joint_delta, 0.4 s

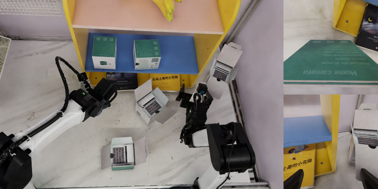R joints 2 104 25 68 16 5, 422 -325 102, 96 -23 -19, -24 -97 -2, 94. L joints -39 103 80 -51 -27 -55, 355 112 124, 50 19 -85, 35 -94 0, 81. Camera -4 -15 950, 42 -8 -90, -3 -100 8

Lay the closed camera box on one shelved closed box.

L461406415728365639487
